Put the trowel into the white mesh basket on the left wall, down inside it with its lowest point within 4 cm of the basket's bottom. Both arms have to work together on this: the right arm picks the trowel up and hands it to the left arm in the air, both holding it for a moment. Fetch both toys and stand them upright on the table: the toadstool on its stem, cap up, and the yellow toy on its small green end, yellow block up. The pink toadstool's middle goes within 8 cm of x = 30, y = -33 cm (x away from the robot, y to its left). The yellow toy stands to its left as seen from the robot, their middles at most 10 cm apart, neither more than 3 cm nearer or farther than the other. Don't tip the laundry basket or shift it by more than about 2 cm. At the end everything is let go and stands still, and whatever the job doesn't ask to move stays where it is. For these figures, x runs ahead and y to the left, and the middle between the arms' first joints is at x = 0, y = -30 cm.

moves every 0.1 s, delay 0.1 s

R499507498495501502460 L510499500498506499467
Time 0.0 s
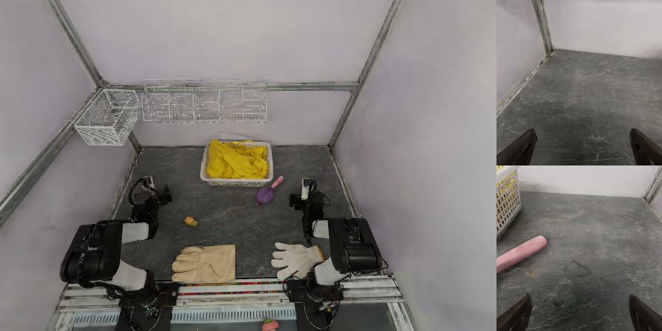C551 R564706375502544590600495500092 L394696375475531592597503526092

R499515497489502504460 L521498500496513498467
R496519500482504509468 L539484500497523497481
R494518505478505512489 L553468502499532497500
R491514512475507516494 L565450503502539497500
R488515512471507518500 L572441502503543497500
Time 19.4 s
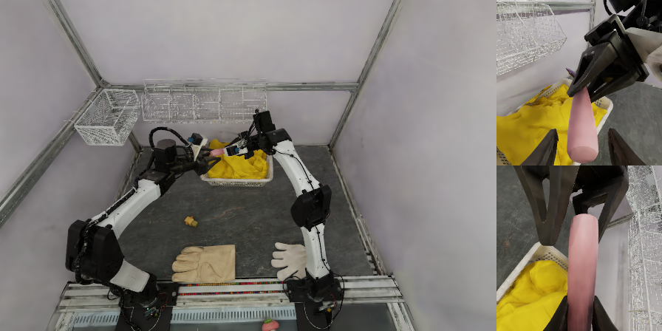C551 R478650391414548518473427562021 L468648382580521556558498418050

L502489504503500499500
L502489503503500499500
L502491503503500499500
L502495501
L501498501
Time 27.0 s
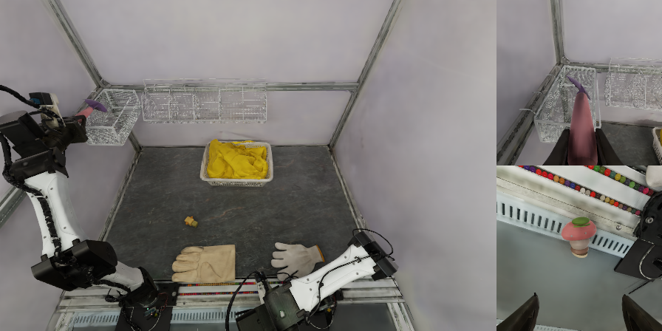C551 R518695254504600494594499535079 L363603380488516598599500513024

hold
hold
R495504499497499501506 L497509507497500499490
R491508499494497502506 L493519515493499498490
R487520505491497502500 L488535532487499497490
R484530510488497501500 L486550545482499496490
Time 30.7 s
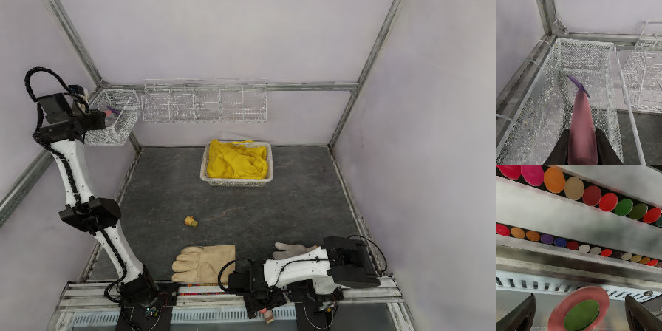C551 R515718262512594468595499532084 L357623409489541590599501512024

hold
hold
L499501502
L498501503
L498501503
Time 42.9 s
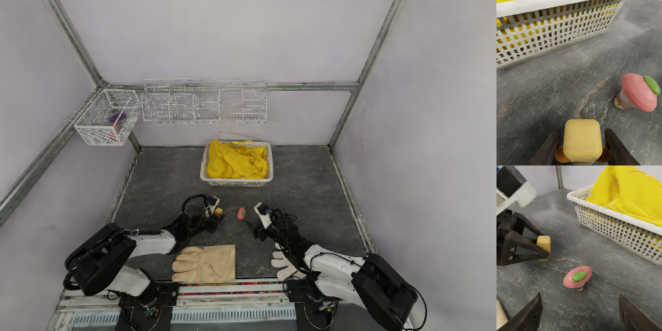C551 R504694339435533568573502569072 L468711349553552567580496441043

L511495508514504494490
L510490508512502494490
L507494505508501495490
L504496502505501497490
L503498501504501498490
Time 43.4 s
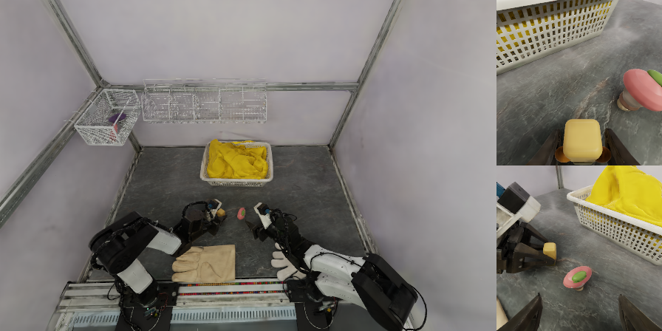C551 R504694339435533568573502569072 L470713351556545570579498439043

L503498500503501499490
L502498500
L502498499
L502498499
L502498499
L502498499
L502498499
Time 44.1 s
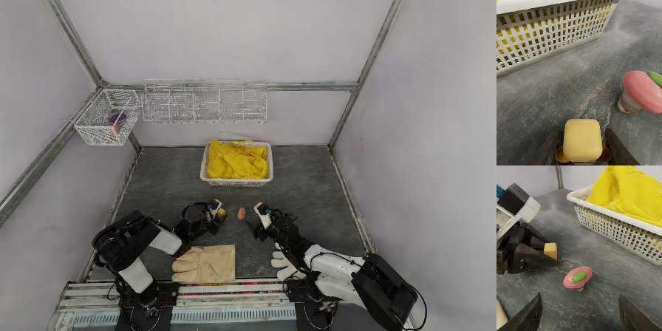C551 R504694339435533568573502569072 L470713351556543571579499438043

L502498499
L501498500
L501498500
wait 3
L500498501
L500499501500500499524
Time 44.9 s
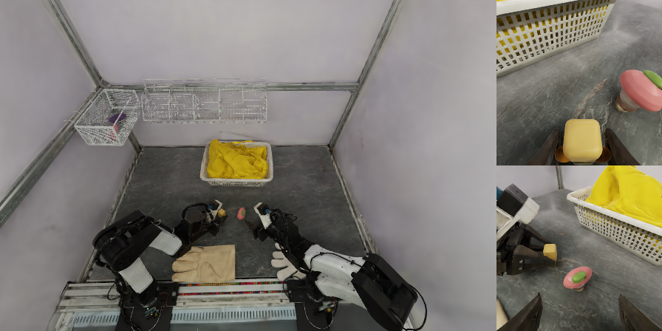C551 R504694339435533568573502569072 L471713351557543570578499438044

L500499501500500499524
L500498501500500499522
L501497502
L501496502
L501496502
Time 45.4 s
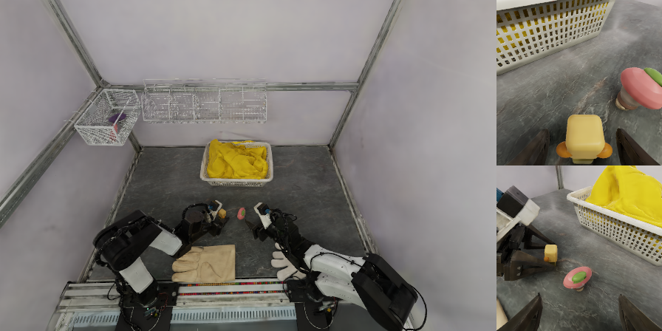C551 R504694339435533568573502569072 L471714350557544570578499437065

L498495498500500500500
L495494495
L488488486498500501500
L483483480497500502500
L480478475497500502500
L478481474496500503500
L479485476495499504500
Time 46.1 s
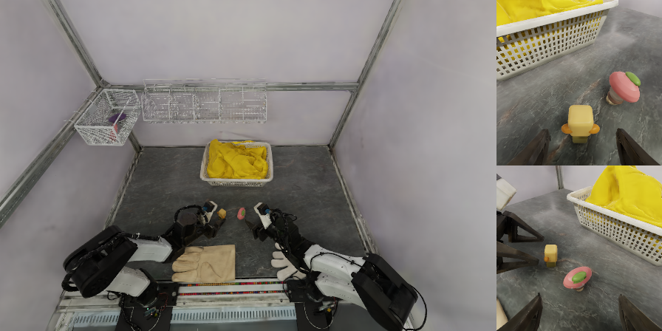C551 R504694339435533568573502569072 L466703344558541570577499437065

L481487479494499504500
L485487485495499503500
L489487490496499502500
L493489495497499502500
L496488500499499500500
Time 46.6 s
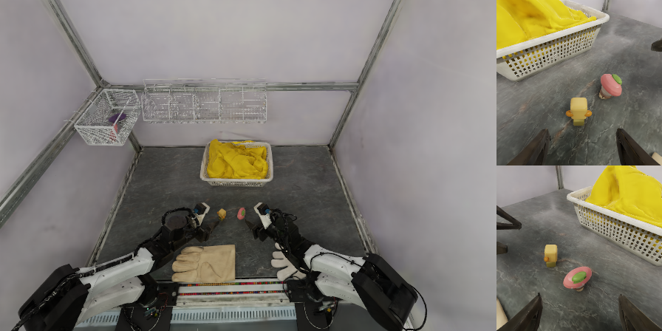C551 R504694339435533568573502569072 L462696338558542570577500436065

L497489502
L498491503
L499491503
L499490503
L499489504
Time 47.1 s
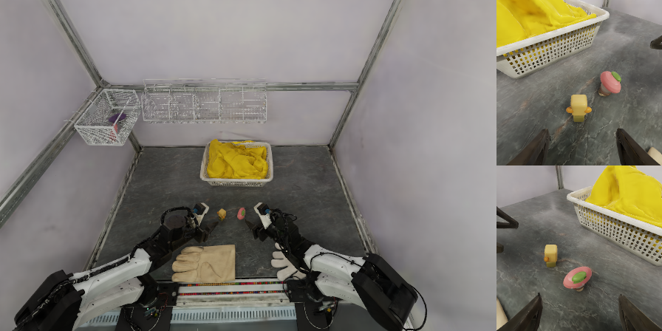C551 R504694339435533568573502569072 L461696338558544569577499436065

L499489504
L500490504
L500494502
L500498501
hold
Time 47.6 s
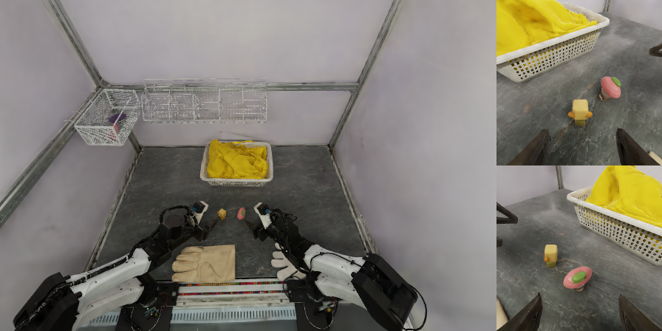C551 R504694339435533568573502569072 L461693339558542570577499437065

hold
hold
hold
hold
hold
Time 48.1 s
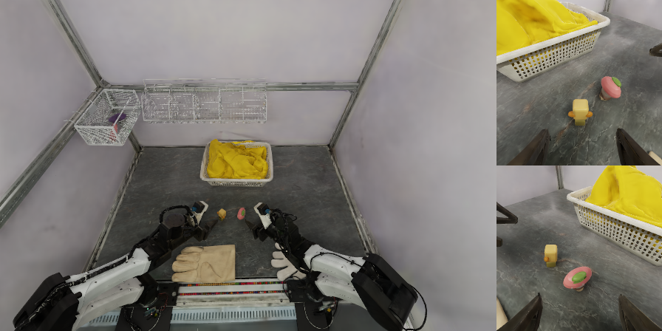C551 R504694339435533568573502569072 L461693339558542570578499437065

hold
hold
hold
hold
hold
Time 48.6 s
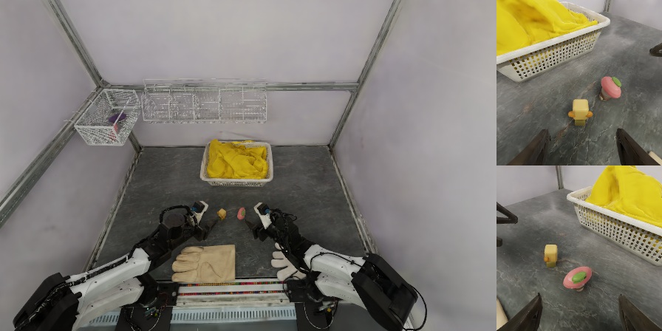C551 R504694339435533568573502569072 L461693339558542570578499437065

hold
hold
hold
hold
hold
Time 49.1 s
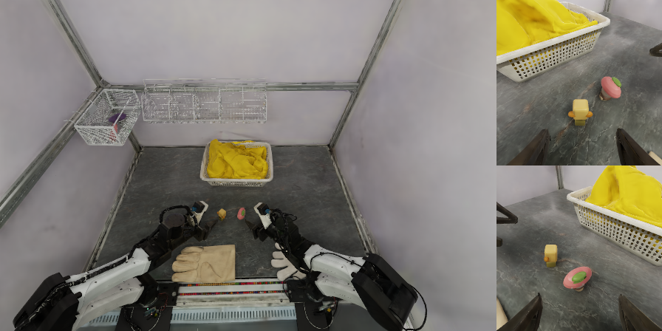C551 R504694339435533568573502569072 L461693339558542570578499437065

done
